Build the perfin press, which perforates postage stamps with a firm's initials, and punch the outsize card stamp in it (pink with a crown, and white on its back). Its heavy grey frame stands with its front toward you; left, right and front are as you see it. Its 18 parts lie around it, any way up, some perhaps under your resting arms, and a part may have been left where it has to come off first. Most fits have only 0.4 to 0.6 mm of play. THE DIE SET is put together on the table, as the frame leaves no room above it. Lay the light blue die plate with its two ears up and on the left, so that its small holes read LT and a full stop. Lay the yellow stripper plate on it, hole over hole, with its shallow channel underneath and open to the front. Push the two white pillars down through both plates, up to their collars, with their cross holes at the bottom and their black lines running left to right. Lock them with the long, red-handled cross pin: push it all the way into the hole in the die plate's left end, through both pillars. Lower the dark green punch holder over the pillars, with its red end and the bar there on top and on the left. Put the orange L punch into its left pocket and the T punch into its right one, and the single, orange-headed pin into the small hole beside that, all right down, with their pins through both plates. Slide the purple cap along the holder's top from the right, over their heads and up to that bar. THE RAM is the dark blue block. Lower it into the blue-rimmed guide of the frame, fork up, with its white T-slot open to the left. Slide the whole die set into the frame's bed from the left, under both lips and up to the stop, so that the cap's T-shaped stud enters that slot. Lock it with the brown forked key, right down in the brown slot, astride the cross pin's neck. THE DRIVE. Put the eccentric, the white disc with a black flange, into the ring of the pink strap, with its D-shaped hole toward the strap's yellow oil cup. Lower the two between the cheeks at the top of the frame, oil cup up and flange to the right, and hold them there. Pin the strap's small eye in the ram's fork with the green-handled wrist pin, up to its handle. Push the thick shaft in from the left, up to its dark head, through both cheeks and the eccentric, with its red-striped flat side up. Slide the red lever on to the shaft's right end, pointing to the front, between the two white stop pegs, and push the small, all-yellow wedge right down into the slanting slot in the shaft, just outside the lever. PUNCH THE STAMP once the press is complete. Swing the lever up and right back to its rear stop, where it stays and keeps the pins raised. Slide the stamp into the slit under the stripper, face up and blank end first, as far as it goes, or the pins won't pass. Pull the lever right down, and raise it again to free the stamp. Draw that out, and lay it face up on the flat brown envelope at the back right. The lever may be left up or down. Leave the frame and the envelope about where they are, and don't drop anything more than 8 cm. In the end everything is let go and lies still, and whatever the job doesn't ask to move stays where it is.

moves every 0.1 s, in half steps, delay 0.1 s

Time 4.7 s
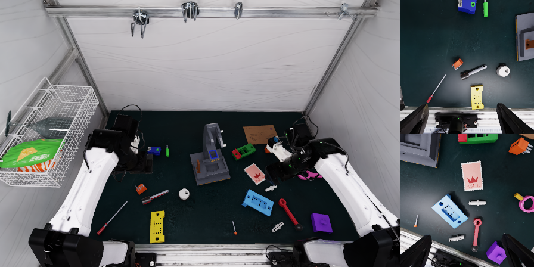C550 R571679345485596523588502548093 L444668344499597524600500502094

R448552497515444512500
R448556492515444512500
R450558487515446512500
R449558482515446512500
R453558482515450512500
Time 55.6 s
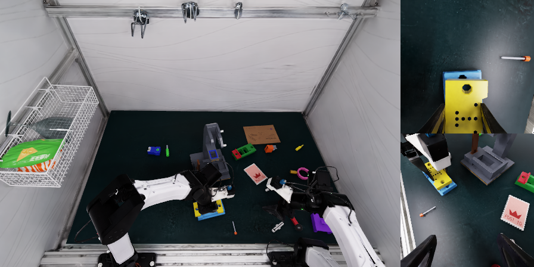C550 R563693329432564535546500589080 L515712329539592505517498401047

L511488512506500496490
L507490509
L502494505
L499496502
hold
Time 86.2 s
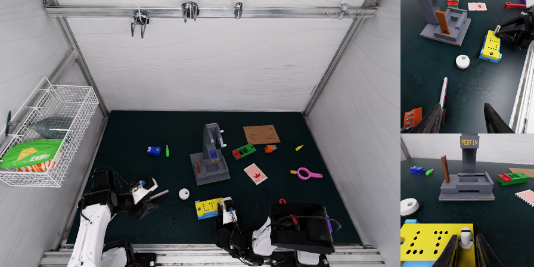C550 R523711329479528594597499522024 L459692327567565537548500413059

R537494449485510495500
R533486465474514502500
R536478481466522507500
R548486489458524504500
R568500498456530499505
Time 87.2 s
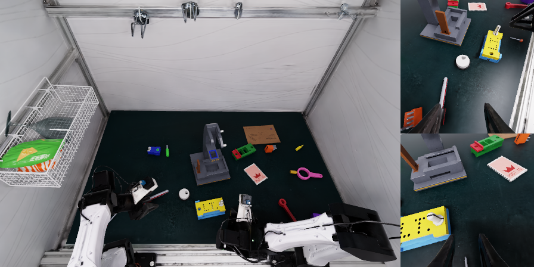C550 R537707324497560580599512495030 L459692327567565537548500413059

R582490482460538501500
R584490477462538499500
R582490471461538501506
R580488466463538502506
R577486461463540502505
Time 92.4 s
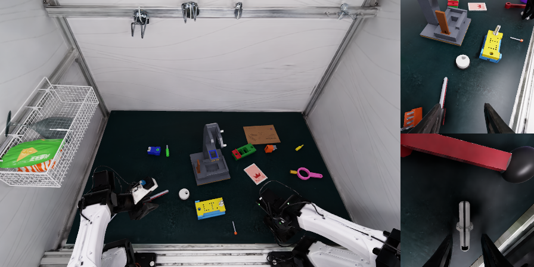C550 R574719307511599506555499416037 L459692327567565537548500413059

R495504507
R496504505
R497504503
hold
hold
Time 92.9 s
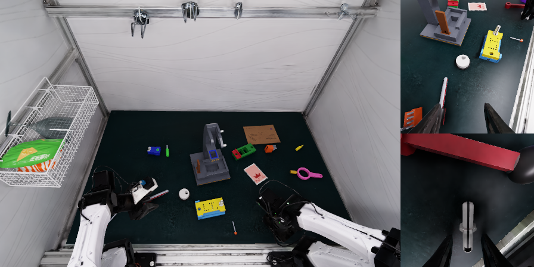C550 R573719308510599506556500417037 L459692327567565537548500413059

hold
hold
hold
R503500499500502500463
R503500499500502500463
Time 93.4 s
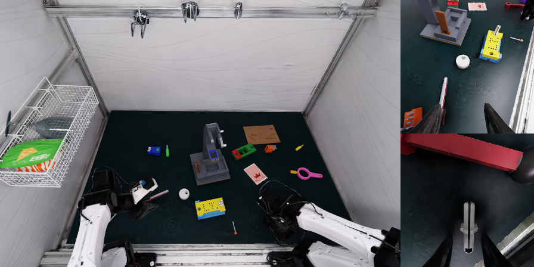C550 R573719308510599506556500417017 L459692327567565537548500413059

R501500498500502500483
R501500498500500500489
R501500498500500500489
R500498500500500500489
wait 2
R501478498
R501456498
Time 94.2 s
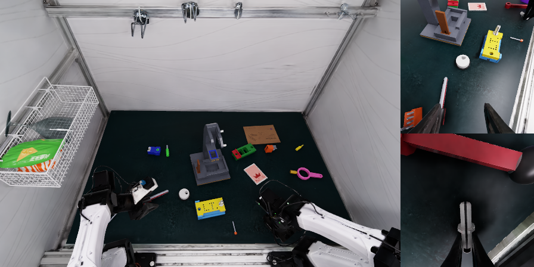C550 R573719308510599506556500417012 L459692327567565537548500413059

R500456500
R497466503
R500484500
R500490500
R499490504
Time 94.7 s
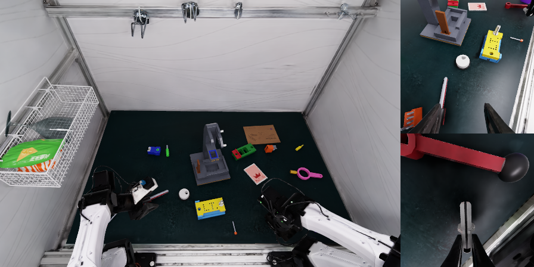C550 R574715307510599506556500417012 L459692327567565537548500413059

R496490505
R496492505
R496494505
hold
hold
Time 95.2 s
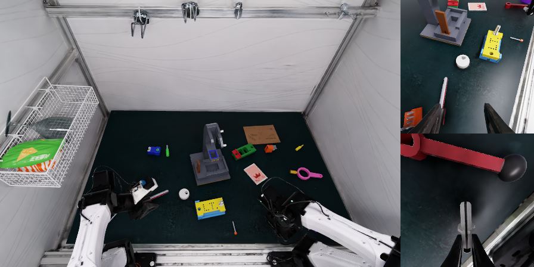C550 R573714308510599506556500417012 L459692327567565537548500413059

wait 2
R496494501501494504490 L513472500503506492500
R489488502500490506490 L527444501503514484500
R484482503501484509490 L537418502506520477500
R489486502502486507490 L534428499505518479500
R487484500501484509490 L544434496505522479492
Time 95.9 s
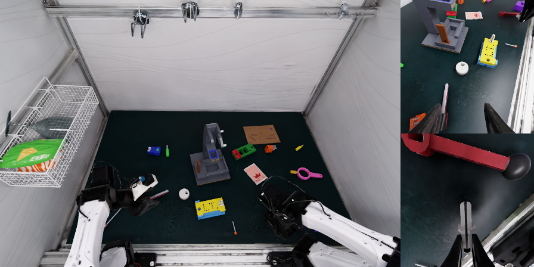C550 R572712309506600507559502419012 L461684329572560535544500410059

R487484500500480511490 L553432495505526479492
R485480501500480511490 L555424500508528477500
R477480507505476515490 L556418503509528475500
R471478511510472518490 L560420498505528474500
R469480515512472521490 L560426493504526476500
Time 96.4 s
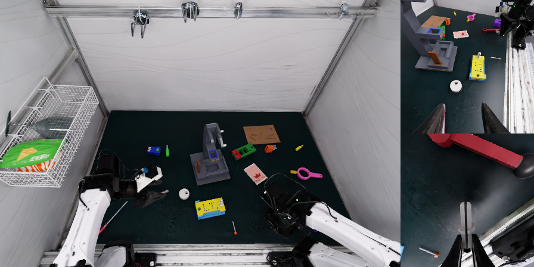C550 R569709309500600508567506426012 L470674330582552525529500404052

R464478519517470523490 L561426489502526475492
R460478524519468524490 L563424490502526475492
R460480524519470524490 L560430493502526477495
R459478526523470525490 L563428490502526477495
R458478528525470526490 L565428484502528477495
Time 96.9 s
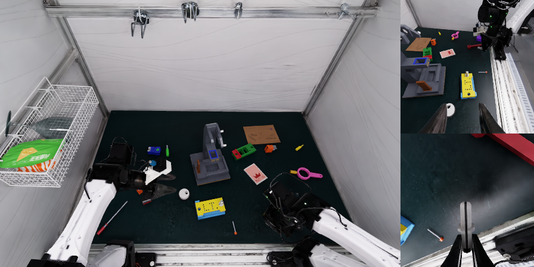C550 R564705310486598515577521440012 L482661328591541508509499400042

R461480527524472523490 L558434484503526480500
R461482527524470521490 L562434481501526479500
R462482525527470520490 L564436476499526478500
R462484525527472520490 L562440473499526478500
R462482525529470521490 L567446472498522480500
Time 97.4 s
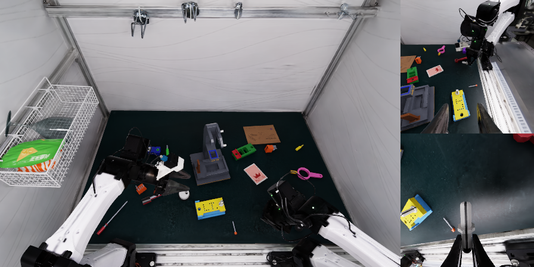C550 R559701314471593524582537456012 L495652323594532491491499400040

R460480524529470519490 L573454473498518482500
R464480524528472518490 L571462474497514484500
R459476526533470520490 L544474488498506487500
R455472527537466521490 L520482503501500492500
R452466528543462521490 L506486508502496494500
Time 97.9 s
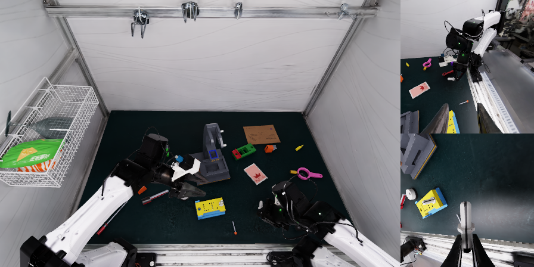C550 R554697316458585532583550476012 L506647318595525480480497402040

R449458531545462522490 L502490505
R449454531549462523490 L501492503
R450450529550462522490 L499494502
R450448527552462520490
R449444525554462521490
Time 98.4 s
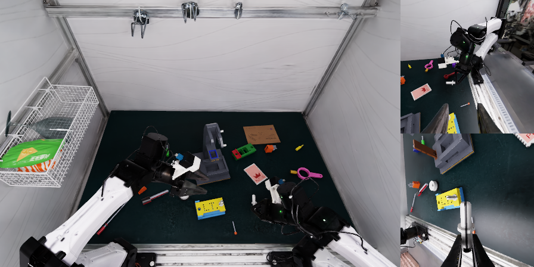C550 R548691319443572540580560506012 L506646318595524481481498402040

R450442523556462522490
R450438521556462522490
R449434518559464520490
R452432517560464521490
R453430513561466519490
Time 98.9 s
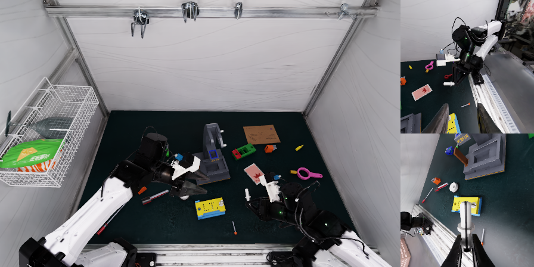C550 R542684321431558544572561533012 L506646318595523481481498402040

R454428509563466520490
R455424508563466520490
R454424503563466520490
R454422499565466521490
R455422495565468521490
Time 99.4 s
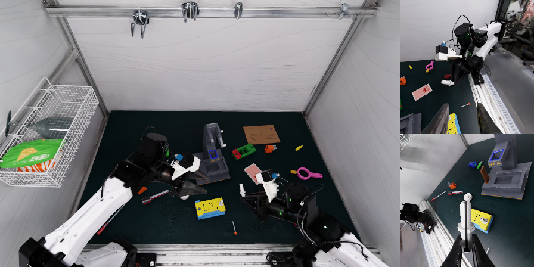C550 R536675323419538545559550564012 L506646318595523481481498402040

R456422491565468521490
R457420489567468521490
R456420487565468521490
R455424484565468521490
R450430478561468519490
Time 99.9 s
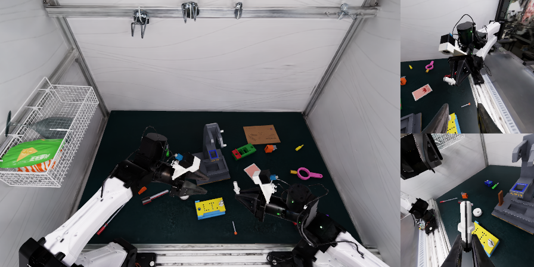C550 R529666322410520539543531585012 L506646318595524481481498402040

R451436477557470520490
R462446480547476518490
R467454484538482518490
R472462484533484516490
R472468482527484514490
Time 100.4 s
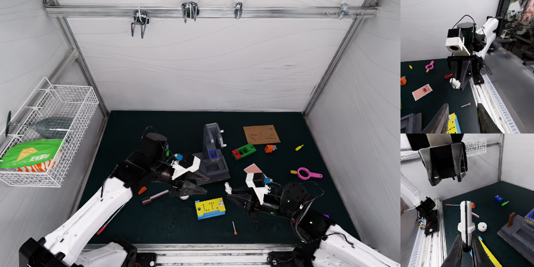C550 R522661319405510529530515594012 L506646318595524481481498402040

R476470485525486513490
R479470486523488512490
R479470486523488514490
R480468485521488514490
R481468487521488514490
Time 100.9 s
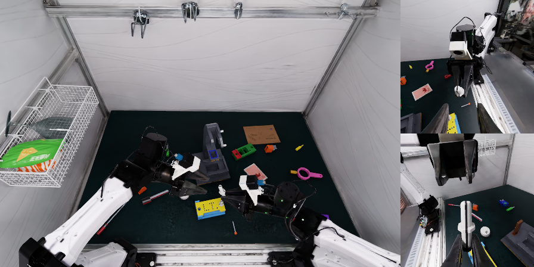C550 R517662319404510524525511596012 L506646318595524481481498402040

R488466487518490515490
R493464489516492514490
R496464488516494514490
R498466489514494513490
R498466489514494513490
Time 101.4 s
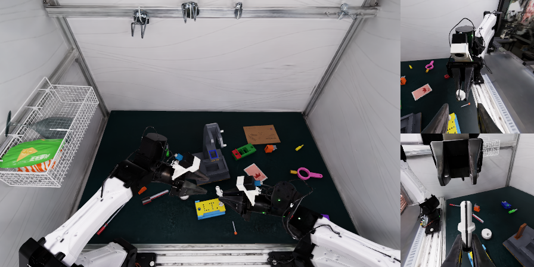C550 R516662318403509522523510597011 L506646318595524481481498402040

R499468491514494513490
R499472491513496511490
R500478494510498508490
R501488496507498505490
R501496498
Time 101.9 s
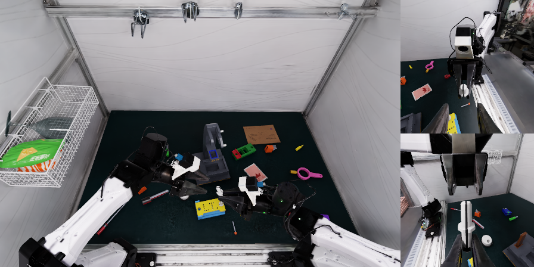C550 R515658317402503520520505598011 L506646318595524481481498402040

hold
R501506503
R501508503
R501506503
R499506502
R499504502
R499504502
R499504502
R500504500
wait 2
L517500495502500501500
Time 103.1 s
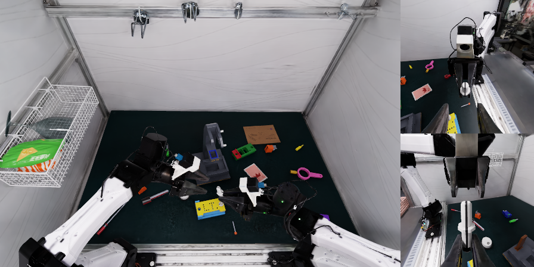C550 R515658317402502519520504598012 L506646318595524481481498402040

L530498493
L536498494504498501500
L534494499
L528496504504494499500
L524498504
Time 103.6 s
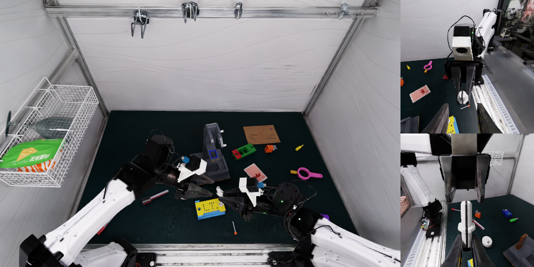C550 R515658317402503519520504598012 L511646317595525481481499402040

L525500502
L523498502
L523498500501500498500
L523498502
L518500502
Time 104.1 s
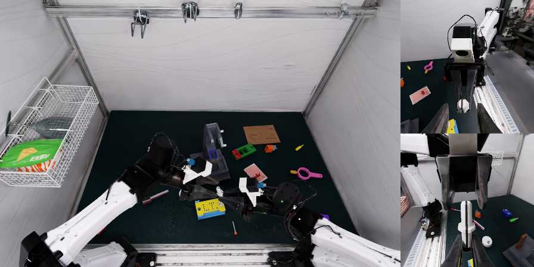C550 R515658317402503519520504598012 L514647316595526482481500402040

L513500505
L509498505
L509500503
L509500503
L509500503
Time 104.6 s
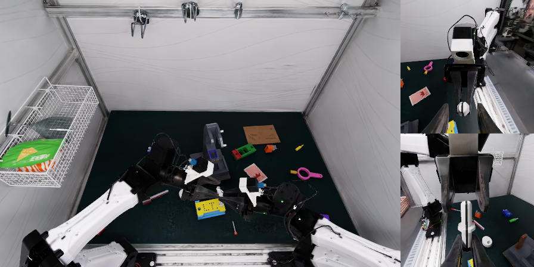C550 R515658317402503519520504598012 L515647316595526482482500402040

L508500503
L504500501
hold
hold
hold
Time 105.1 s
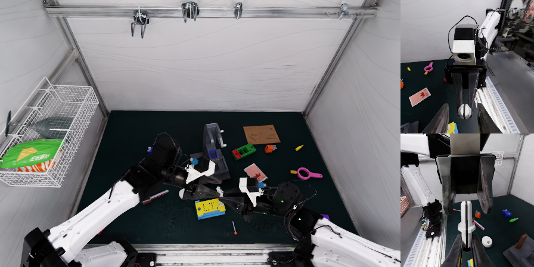C550 R515658317402503519520504598012 L515647316595525482482500402040

hold
L500500500500500500460
L500500500500500500460
L500500500500500500484
L500500500500500500490
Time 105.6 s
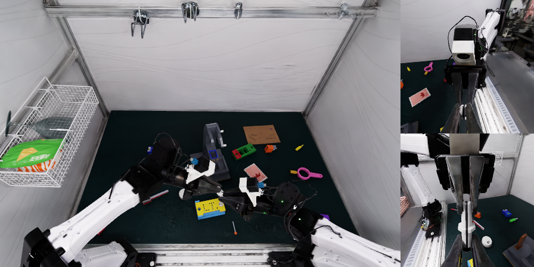C550 R515658317402503520520504598011 L516647316595525482482500402011

L500500500500500500490
L500500500500500500490
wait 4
R500500500499500502515
R500500500499500502515
R500500500500500500513
hold
hold
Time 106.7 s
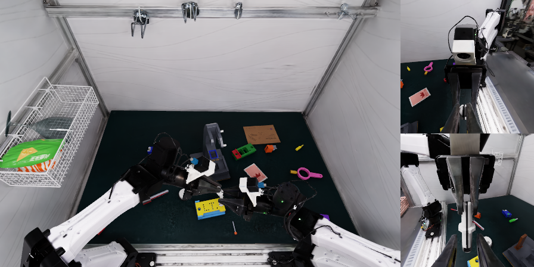C550 R515658317402502520520504598025 L516647316595525482482499402011

hold
R516502497
R527504495
R535506491496500499500
R524512491495498496500
R518518491494496494500
R515520493492496493500
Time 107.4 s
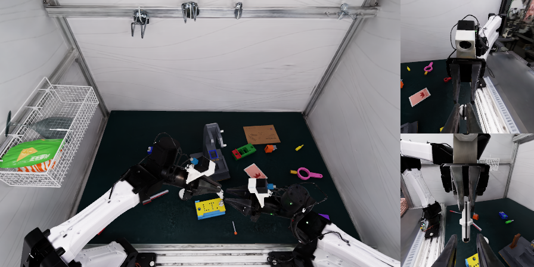C550 R521655316402499521521502598025 L516647316595525482482499402011

R517518495494498494500
R517518493494498494500
R517514493495498496500
R517514493495498496500
R512516496493496495500
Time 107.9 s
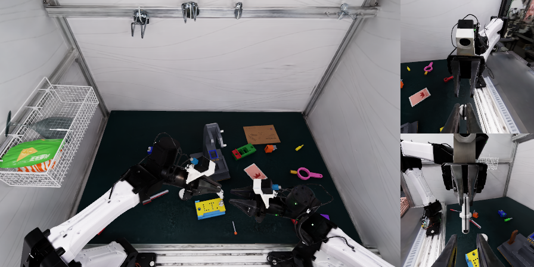C550 R525655315402499522522502598025 L516647316595525482482499402011

R508516496493496495500
R501518496494496494500
R499516496493498495500
R499512496495498496500
R501510498495498496500
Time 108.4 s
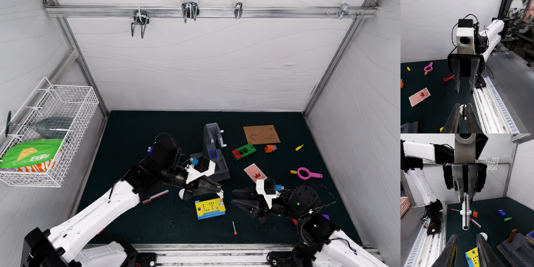C550 R526656315402499521521502598025 L516647316595525482482499402011

R501510498
R501506498
hold
hold
hold
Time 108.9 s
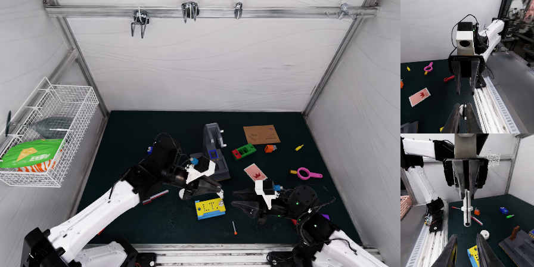C550 R526657315402502520520504598025 L516647316595525482482499402011

hold
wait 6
R506506506504502495500 L485522518502490505490
R514514513505506487500 L473544535504478512490
R518518515505506485500 L466554543505474515490
R519520513507504481500 L460562541507472515490
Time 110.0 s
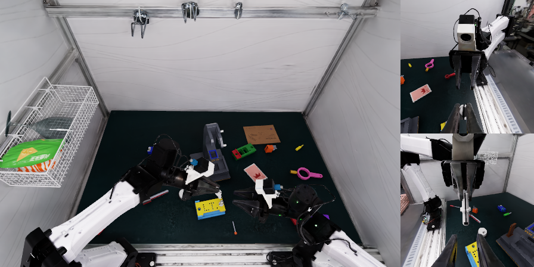C550 R528659317403506523523503597025 L513653319595529488488498401011

R517520512507502481500 L460566535507474515490
R517520512507502479500 L460572530505476515490
R525528519504506476500 L460572529506476513490
R533536526501508473500 L460572529506478513490
R537544532498512470500 L460570524507478511490
